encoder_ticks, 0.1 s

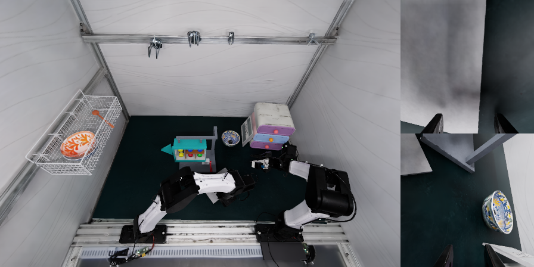R joints -13 91 39 -4 -56 -105, 340 -240 95, 49 73 -47, 70 -1 72, 34. L joints -72 125 93 -62 -13 -16, 164 -52 24, 17 14 -97, -80 -55 -22, 49. Camera -125 64 865, 64 -2 -76, -1 -100 1
1902,3079,2492,1998,1411,851,34,1234,3471,3106,1338,1902,1865,49

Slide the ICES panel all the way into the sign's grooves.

1902,3079,2492,1998,1411,851,34,1255,3463,3079,1360,1902,1877,50
